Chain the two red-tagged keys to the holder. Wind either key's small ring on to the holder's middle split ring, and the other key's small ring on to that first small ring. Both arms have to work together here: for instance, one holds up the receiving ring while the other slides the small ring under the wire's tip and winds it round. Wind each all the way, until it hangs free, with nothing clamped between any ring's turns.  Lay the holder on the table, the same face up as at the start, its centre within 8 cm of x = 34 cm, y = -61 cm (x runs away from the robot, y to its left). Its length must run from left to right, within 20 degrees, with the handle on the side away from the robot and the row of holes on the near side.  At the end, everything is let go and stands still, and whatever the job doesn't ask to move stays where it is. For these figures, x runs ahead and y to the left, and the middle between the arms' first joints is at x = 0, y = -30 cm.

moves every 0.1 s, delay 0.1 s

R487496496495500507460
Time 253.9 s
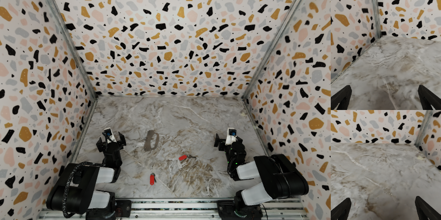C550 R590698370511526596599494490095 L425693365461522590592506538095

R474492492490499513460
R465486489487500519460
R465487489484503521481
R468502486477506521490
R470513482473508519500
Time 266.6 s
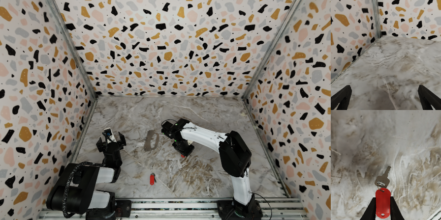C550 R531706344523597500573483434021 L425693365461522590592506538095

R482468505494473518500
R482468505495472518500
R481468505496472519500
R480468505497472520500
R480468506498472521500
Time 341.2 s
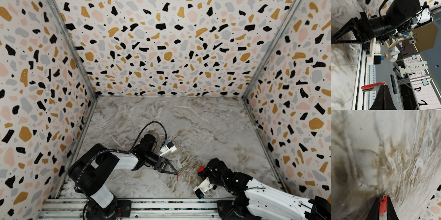C550 R547717319456581540439441553011 L515687311587509452488409461002

R498499502501500501495
R498498502501500501495
R498498502501500501495
R498498502
R499498501
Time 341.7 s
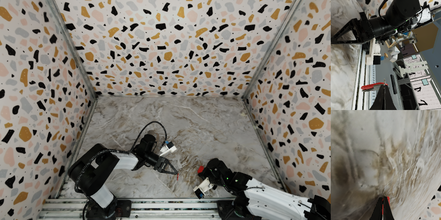C550 R547717319456581539439441553003 L515687311587509452488409461002

R499499501
hold
R500500500500500500504
hold
hold
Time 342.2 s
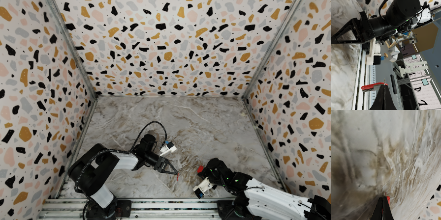C550 R547717319456580540439440553002 L515687311587509452488409461002

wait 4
R500498500
R501496500
R501490500
R502486498
R501475497
R501466495
R500463490495501492500
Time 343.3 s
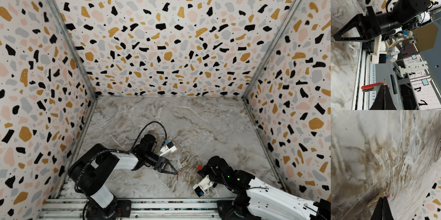C550 R545708321454579542441438552002 L515687311587509452488409461002

R500465485491502485500
R497471479490504478500
R499480476490506472500
R498488473494507469500
R498489475498508468500
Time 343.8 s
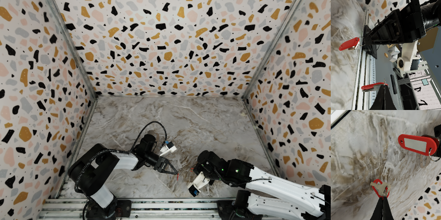C550 R534692314468589532428455553002 L515687311587509452488409461002

R497491481504508469500
R498494487507507471500
R504498493508507475500
R507498499510505478500
R508497503511503481500
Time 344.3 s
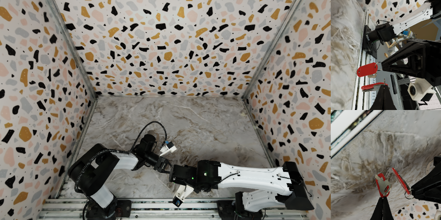C550 R525689307492593535420473553002 L515687311587509452488409461002

R506497504511501483500
R507497504510500485500
R508497504509500486500
R511498505507500488500
R510498506507499489500
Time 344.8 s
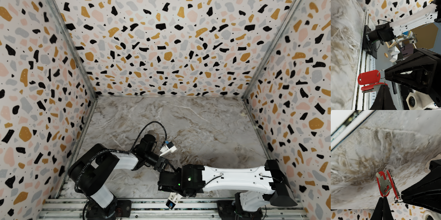C550 R520688307503590543417478551002 L515687311587509452488409461002

R510498506507499489500
R507498506508498488500
R507498506508498489500
R510498505506498490500
R513498505505499491500
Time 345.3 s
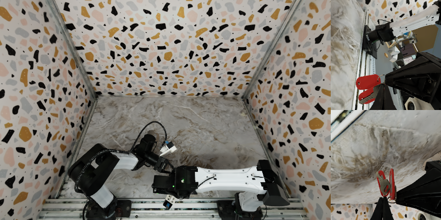C550 R518687308506588547416479549002 L515687311587509452488409461002

R513498504504499492500
R513499504504499492500
R513499503504499492500
R513499503504499492500
R512500502503499493500
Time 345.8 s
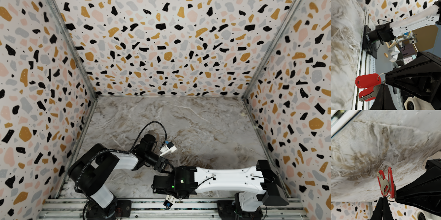C550 R519687308508587549415480549002 L515687311587509452488409461002

R509500502502500494500
R506501501501500496500
R503501500
hold
hold
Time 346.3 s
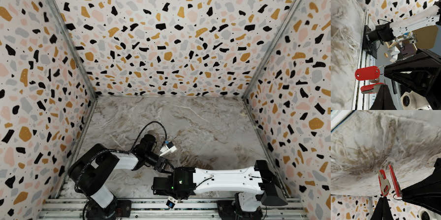C550 R522687309513585551414484548002 L515687311587509452488409461002

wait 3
L502501499501501499499
L503502498501502498499
L505503498501503497499
L505505498501504496499
L504505497500503497499
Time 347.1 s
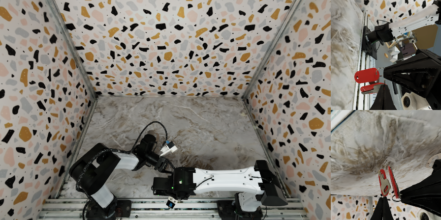C550 R522687309513585551414484548002 L516687311587508451486409460002

L503503496500503498499
L502502495
L502504494
L502505495
L503506495
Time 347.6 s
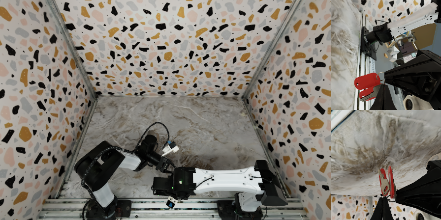C550 R522687309513585551414484548002 L518687311586506449483410459002

L502505495
L501504495
L500504495
R498501501 L500504495
R498501501 L500504495
